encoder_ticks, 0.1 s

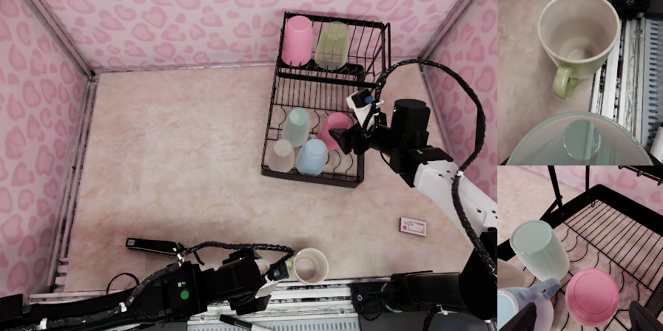R joints 3 88 53 -4 -25 -19, 419 -210 160, 68 46 -57, 56 -83 0, 80. L joints -78 60 32 -24 1 2, 55 26 105, 11 -60 -80, -98 -18 0, 77. Camera 27 52 860, 38 -1 -93, -4 -100 -1
2079,3044,2651,2008,1763,1835,80,1165,2731,2416,1770,2061,2072,77

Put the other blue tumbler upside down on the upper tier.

2109,2936,2585,1992,1769,1887,81,1144,2701,2431,1747,2042,2037,36
